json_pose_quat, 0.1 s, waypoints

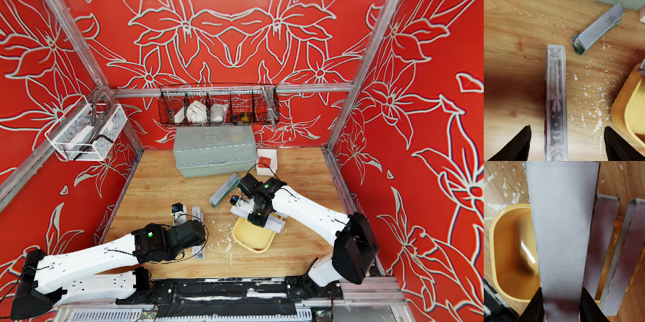R 213 -113 137, 15 9 -98, 90 -42 10, 32. L 166 129 149, 60 -10 -80, 13 -97 22, 71. Camera -134 -63 859, 67 0 -74, -3 -100 -3
{"right": {"position": [0.213, -0.113, 0.137], "rotation": [0.003, 0.839, 0.537, 0.090], "gripper": 0.032}, "left": {"position": [0.166, 0.129, 0.149], "rotation": [0.083, 0.943, 0.095, 0.309], "gripper": 0.071}}

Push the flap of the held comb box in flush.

{"right": {"position": [0.228, -0.102, 0.162], "rotation": [0.019, 0.753, 0.623, 0.211], "gripper": 0.025}, "left": {"position": [0.166, 0.121, 0.171], "rotation": [0.172, 0.938, 0.094, 0.285], "gripper": 0.065}}
